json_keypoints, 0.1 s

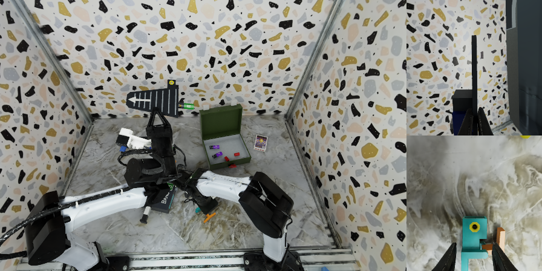R 211 -81 48, 13 -19 -97, -83 -56 0, 42. L 322 71 464, 91 20 37, -34 -13 93, 5. Camera -119 -55 884, 64 -2 -77, -3 -100 0
{"right": {"points": [195.5, -58.3, 164.6, 236.4, -63.9, 47.6, 184.9, -99.1, 47.9]}, "left": {"points": [213.1, 47.6, 419.9, 318.0, 69.6, 475.3, 326.5, 72.9, 452.3]}}

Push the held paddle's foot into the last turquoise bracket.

{"right": {"points": [196.1, -61.7, 159.8, 236.9, -66.9, 42.8, 184.8, -101.8, 43.0]}, "left": {"points": [213.0, 47.7, 419.9, 318.7, 70.0, 473.1, 325.6, 72.7, 454.6]}}
